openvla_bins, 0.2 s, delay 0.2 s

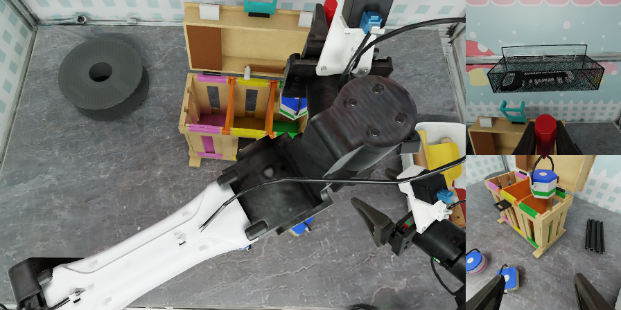R 233 58 532, -54 -55 63, 80 -57 18, 74. L 111 -159 377, 4 -94 33, 100 4 -2, 18. Camera 729, -1 -33 -94

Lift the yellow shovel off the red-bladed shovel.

128 128 128 128 128 128 215 129 132 142 129 131 132 0
